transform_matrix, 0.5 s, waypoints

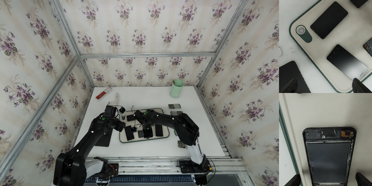R 235 -1 33, -2 -2 -100, 100 9 -2, 78. L 273 199 128, 40 -28 -87, -57 -82 -1, 78. Camera -123 60 899, 67 -2 -75, -4 -100 -1
right matrix: -0.089 0.996 -0.019 0.235 0.996 0.089 -0.017 -0.001 -0.015 -0.021 -1.000 0.033; gripper: 0.078
left matrix: 0.713 -0.575 0.401 0.273 -0.504 -0.818 -0.276 0.199 0.487 -0.006 -0.874 0.128; gripper: 0.078

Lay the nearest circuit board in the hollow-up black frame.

right matrix: -0.047 0.999 0.002 0.217 0.997 0.046 0.054 -0.052 0.054 0.004 -0.999 0.074; gripper: 0.067
left matrix: 0.713 -0.575 0.402 0.272 -0.504 -0.818 -0.277 0.199 0.488 -0.005 -0.873 0.128
